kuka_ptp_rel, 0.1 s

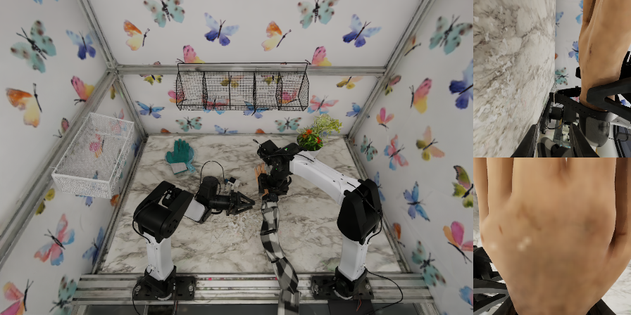R joints 36 111 98 -71 -7 35, 302 -62 133, 0 17 -99, 1 -99 -17, 59. L joints -26 110 37 50 61 -70, 272 8 97, 1 -98 -20, 1 -20 98, 31. Camera -122 70 881, 63 -1 -78, -1 -100 1

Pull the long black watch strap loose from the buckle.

R: GRIP(20.8)
L: PTP_REL {A1 -0.08, A2 0.02, A3 0.01, A4 0.00, A5 -0.06, A6 -0.04}
L: GRIP(32.3)
